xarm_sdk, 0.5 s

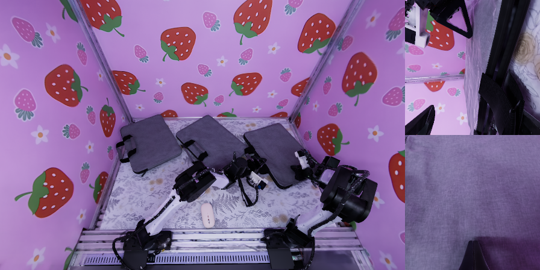R 327 -427 51, 69 25 -67, 30 -95 -4, 0. L 332 -249 66, 39 -90 -21, -13 18 -98, 92. Camera -123 63 879, 64 0 -77, -1 -100 -1
right.set_servo_cartesian([326.7, -427.4, 51.3, -176.3, -47.5, 14.9])
right.set_gripper_position(0)
left.set_servo_cartesian([331.8, -248.8, 66.1, -102.2, -2.6, -156.0])
left.set_gripper_position(829)

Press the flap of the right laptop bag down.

right.set_servo_cartesian([332.2, -431.0, 61.3, -179.0, -49.0, 17.0])
left.set_servo_cartesian([342.2, -246.5, 69.4, -100.9, -0.7, -154.2])
left.set_gripper_position(846)
